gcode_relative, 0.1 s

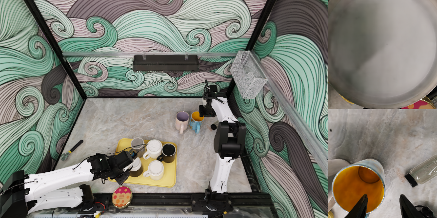R 460 -325 135, 29 1 -96, 0 -100 -1, 48. L 122 134 77, 20 -16 -97, -66 -75 -1, 14. Camera -133 -67 898, 65 0 -76, 0 -100 0

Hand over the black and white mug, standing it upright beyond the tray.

T1 G91 G1 X0.1 Y13.2 Z14.8 A5.2 B-2.6 C-1.4 S48.4
T2 G91 G1 X-3.7 Y2.0 Z9.2 A-0.6 B0.9 C0.0 S0.0
